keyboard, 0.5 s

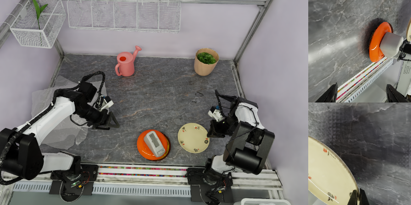R 285 833 351, -41 91 -5, 91 41 6, 5. L -171 773 362, 63 77 -12, 75 -64 -14, 66. Camera 901, 2 84 54, 100 -3 0

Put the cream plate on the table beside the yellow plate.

R> a2 f1 s16 e1 x5
